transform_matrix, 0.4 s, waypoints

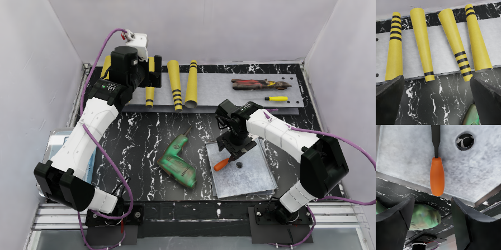R 206 -109 97, 3 -4 -100, -81 -59 0, 48. L 404 182 322, 89 -15 -43, -16 -99 0, 88. Camera -174 33 940, 51 1 -86, 0 -100 -1
right matrix: 0.587 -0.809 0.030 0.206 -0.808 -0.587 -0.040 -0.109 0.050 -0.001 -0.999 0.097; gripper: 0.048
left matrix: 0.421 -0.162 0.893 0.404 -0.069 -0.987 -0.147 0.182 0.905 0.000 -0.426 0.322; gripper: 0.088

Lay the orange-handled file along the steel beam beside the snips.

right matrix: 0.615 -0.787 0.045 0.186 -0.785 -0.617 -0.052 -0.095 0.069 -0.004 -0.998 0.092; gripper: 0.049
left matrix: 0.421 -0.162 0.892 0.403 -0.069 -0.987 -0.146 0.182 0.904 0.000 -0.427 0.322; gripper: 0.089
